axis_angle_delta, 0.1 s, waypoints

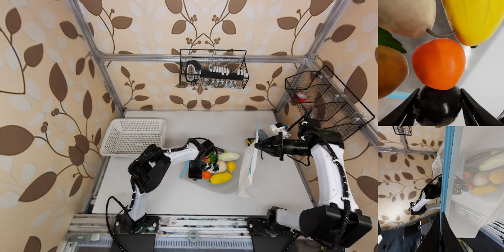R 239 -210 323, 30 86 -41, -15 -38 -91, 3. L 247 35 35, -1 0 -100, -100 5 1, 70. Camera -123 62 889, 63 1 -78, 1 -100 0

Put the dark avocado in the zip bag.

right position: 0.0 0.0 0.0; rotation: -0.75 0.63 -0.21 0.3; gripper: 0.0
left position: 0.0 0.1 0.1; rotation: 0.95 -0.27 -0.18 0.4; gripper: 6.6
